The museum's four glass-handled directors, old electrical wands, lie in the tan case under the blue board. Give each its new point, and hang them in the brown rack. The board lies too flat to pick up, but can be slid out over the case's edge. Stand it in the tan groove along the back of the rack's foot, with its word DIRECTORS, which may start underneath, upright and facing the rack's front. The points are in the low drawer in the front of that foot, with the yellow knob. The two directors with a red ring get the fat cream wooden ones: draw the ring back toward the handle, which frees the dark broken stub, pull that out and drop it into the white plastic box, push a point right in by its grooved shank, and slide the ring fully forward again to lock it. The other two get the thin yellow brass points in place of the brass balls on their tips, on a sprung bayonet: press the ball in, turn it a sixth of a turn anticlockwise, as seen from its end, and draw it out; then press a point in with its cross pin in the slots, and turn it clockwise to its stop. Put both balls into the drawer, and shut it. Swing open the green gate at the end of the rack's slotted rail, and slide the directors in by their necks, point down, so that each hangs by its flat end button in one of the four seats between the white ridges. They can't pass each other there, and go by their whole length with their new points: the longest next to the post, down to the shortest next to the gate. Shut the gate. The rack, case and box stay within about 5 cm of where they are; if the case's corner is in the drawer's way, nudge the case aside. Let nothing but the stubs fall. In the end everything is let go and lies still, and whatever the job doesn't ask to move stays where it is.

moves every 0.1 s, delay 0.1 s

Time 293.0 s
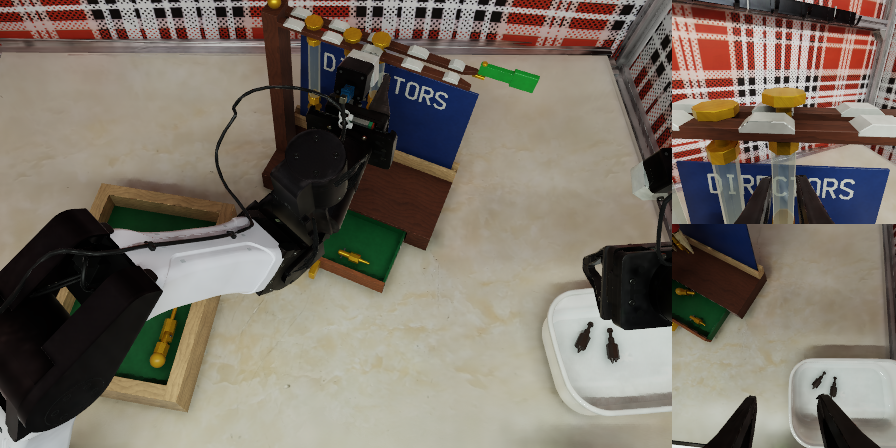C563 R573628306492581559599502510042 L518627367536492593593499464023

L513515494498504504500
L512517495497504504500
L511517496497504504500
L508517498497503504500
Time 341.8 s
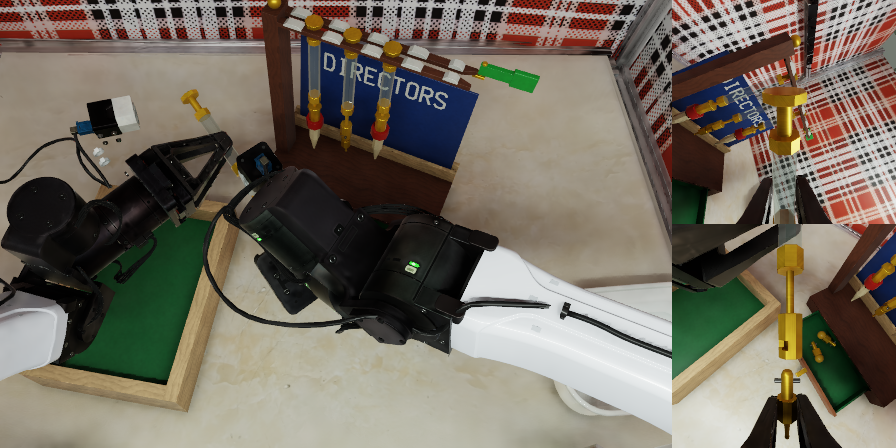C563 R491637317466576556580491559013 L475626341575491565515406469014

R497500505497499499500
R499502503497499499500
hold
R501501498
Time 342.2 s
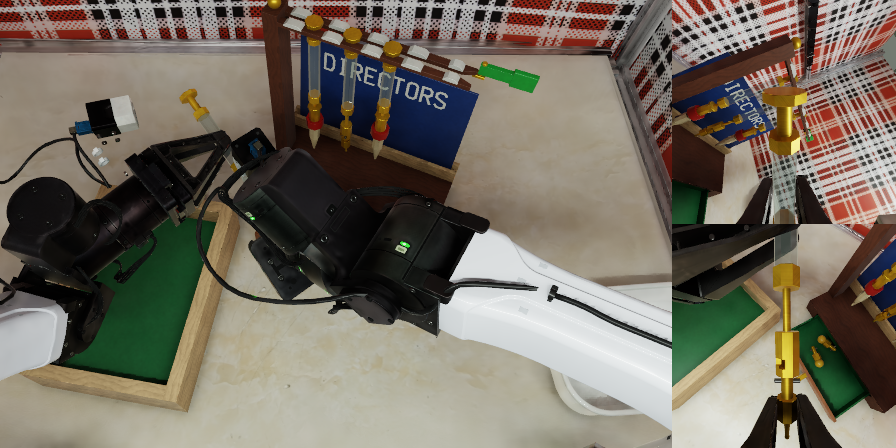C563 R490636319467577555580492560013 L475626341574491566516406469014

R501501498
R501501498
R501501498
R501501498
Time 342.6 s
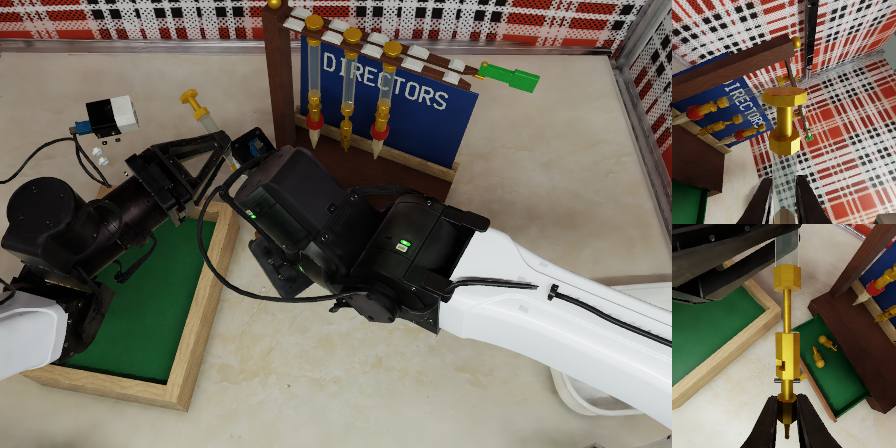C563 R490637319466577554580493560013 L475626341575491566515406469014

R501501499
hold
hold
hold
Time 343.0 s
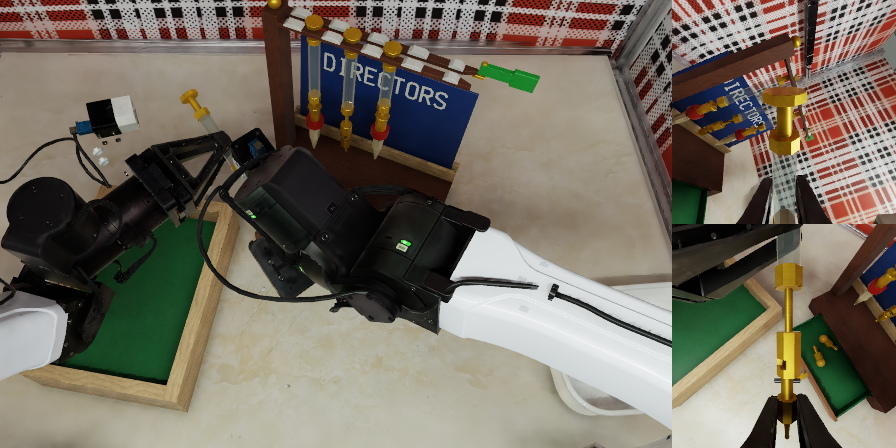C563 R490637318466577554579493560013 L475626341575491566515406469014

R500500502
R498499504501500499500
R496498506
R495498507
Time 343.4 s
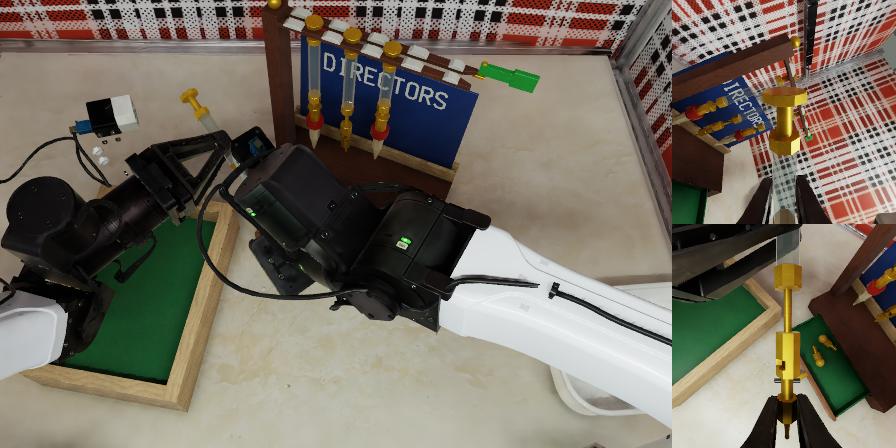C563 R490636319467577554579492560013 L475626341575491566515406469014

R495498507
R497499505
R499500502
R499501502
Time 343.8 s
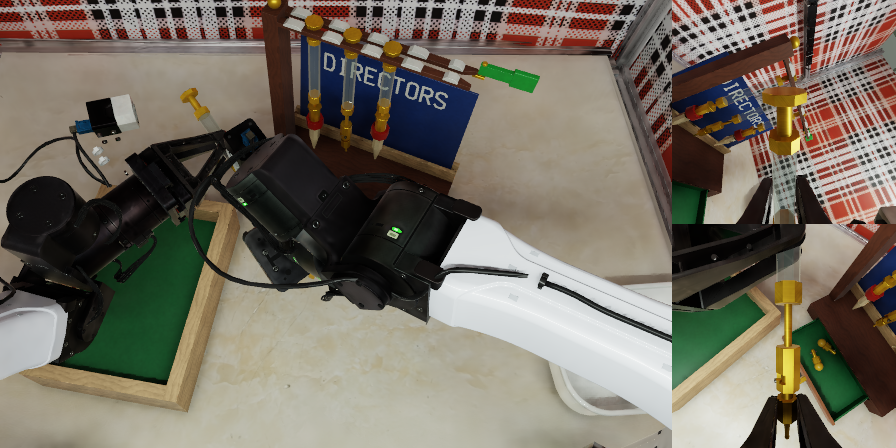C563 R489636320467577554579492561013 L475626341575491566515406469014

R499501502
R499501502
R499501502
R499500502
R499500501
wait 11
R497498503
R495497506
R493496508
R493494509 L502500498
R494494508 L503500497
